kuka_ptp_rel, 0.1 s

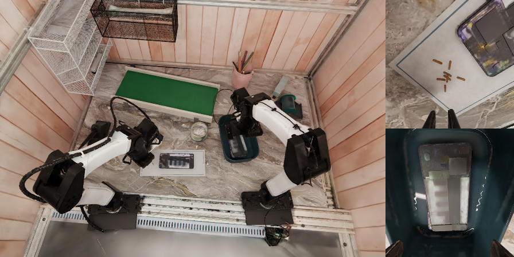R joints 20 90 64 -65 1 14, 248 -216 98, -1 -1 -100, 11 -99 1, 92. L joints -34 78 42 -54 0 8, 166 196 47, 0 1 -100, -67 -74 -1, 14. Camera -151 0 942, 46 -2 -89, -3 -100 0

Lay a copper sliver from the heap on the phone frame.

R: GRIP(92.9)
L: PTP_REL {A1 -0.09, A2 -0.15, A3 -0.23, A4 0.10, A5 0.00, A6 -0.09}
L: GRIP(13.1)
